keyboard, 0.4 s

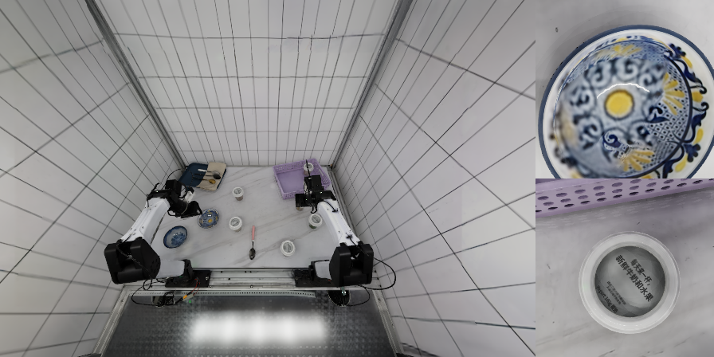R 202 731 461, -1 87 50, 100 -2 5, 90. L -374 756 398, 24 95 21, 96 -26 5, 40. Camera 901, 0 77 64, 100 0 0

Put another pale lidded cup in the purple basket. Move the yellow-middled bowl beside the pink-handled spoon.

R> a1 L> a57 r3 w17 k2 e2 l2
